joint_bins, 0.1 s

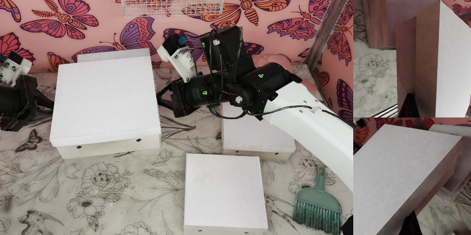R joints 36 95 93 -37 -28 7, 325 31 311, 27 79 -54, 75 -53 -40, 0. L joints 10 79 89 -77 41 -14, 295 244 311, 41 -60 -68, 9 -72 69, 0. Camera -117 1 803, 62 -1 -78, 0 -100 1

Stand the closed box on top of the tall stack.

124 141 142 127 125 128 0 127 142 140 132 127 127 0
